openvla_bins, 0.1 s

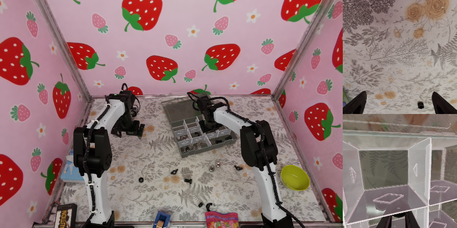R 205 77 1047, 17 34 92, 94 -35 -4, 20. L -196 106 953, 2 64 77, 99 8 -9, 96. Camera 900, -2 -64 -77

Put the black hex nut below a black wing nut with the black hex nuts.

128 128 128 128 128 128 0 128 128 128 128 128 128 255
